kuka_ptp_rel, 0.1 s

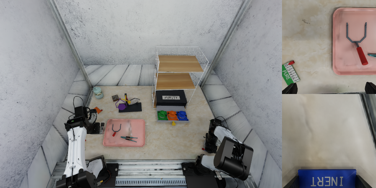R joints -28 75 33 -48 15 85, 134 -427 16, -11 -23 -97, -92 40 1, 75. L joints 18 59 57 -71 7 17, 198 350 165, 32 -3 -95, -1 -100 3, 92. Camera -135 56 890, 66 0 -75, -1 -100 0

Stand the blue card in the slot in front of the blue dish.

R: PTP_REL {A1 1.27, A2 -0.76, A3 2.86, A4 -4.52, A5 -0.93, A6 0.79}
R: GRIP(69.2)
L: PTP_REL {A1 -5.56, A2 -3.47, A3 -1.91, A4 1.95, A5 2.30, A6 -8.76}
L: GRIP(93.0)
